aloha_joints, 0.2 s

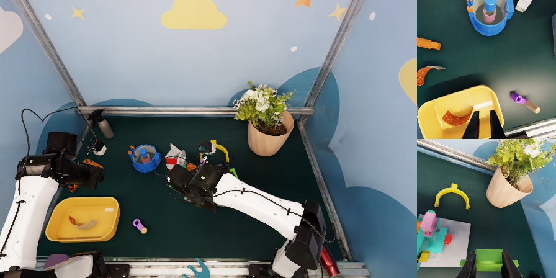R joints 61 92 89 -79 58 51, 273 -112 265, 77 -36 -53, -11 -89 45, 29. L joints 6 69 75 -73 9 19, 259 306 230, 40 -11 -91, -26 -96 0, 14. Camera -117 -63 898, 63 0 -77, 0 -100 0
[0.102, 1.199, 1.301, -1.266, 0.163, 0.330, 0.14, 1.073, 1.613, 1.545, -1.385, 1.013, 0.886, 0.30]

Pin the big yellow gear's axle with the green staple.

[0.102, 1.199, 1.301, -1.266, 0.163, 0.330, 0.14, 1.137, 1.642, 1.570, -1.238, 1.122, 0.978, 0.00]
